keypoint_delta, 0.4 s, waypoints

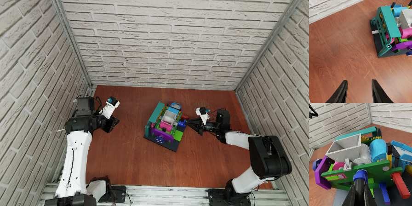R 221 762 453, -91 25 34, 40 28 87, 14. L -173 653 399, 37 73 57, 83 0 -55, 38. Camera 905, 3 79 61, 100 -4 0

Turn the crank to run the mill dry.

R485519460502503504498501496 L500500501504501497497501502
